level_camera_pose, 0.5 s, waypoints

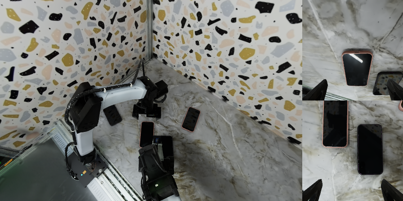R 23 664 95, 2 89 45, 100 -1 -4, 92. L -21 686 303, -2 99 -15, 100 1 -5, 92. Camera 769, 0 86 51, 100 0 0
R506666274502589545600499496092 L495671326498599485600501495092

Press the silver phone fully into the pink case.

done
